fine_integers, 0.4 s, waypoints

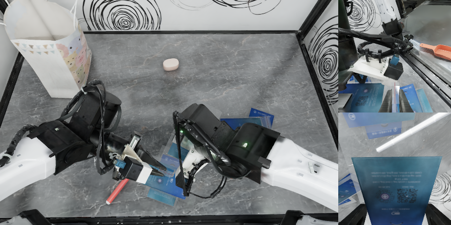R 233 -70 153, 50 19 -84, 31 87 38, 79. L 137 16 197, -30 -88 -38, -81 44 -38, 10. Camera 3 1 721, 47 -1 -88, 0 -100 1
23347,-7044,15330,5561,25771,4173,7900,13663,1562,19736,8409,-19474,10521,1018

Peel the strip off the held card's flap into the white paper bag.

23340,-7054,15315,5560,25774,4167,6538,13691,1552,20013,8284,-19455,10701,0
